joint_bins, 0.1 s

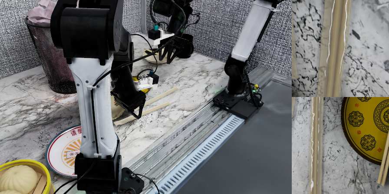R joints 15 81 58 -59 -24 -69, 232 -175 126, 3 41 -91, 100 -8 0, 33. L joints -50 98 54 -37 12 44, 172 44 31, -5 -25 -97, -99 11 3, 34. Camera -282 464 516, 57 -60 -57, -72 -69 0

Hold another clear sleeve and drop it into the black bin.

128 128 128 128 128 128 93 127 129 126 128 127 128 91
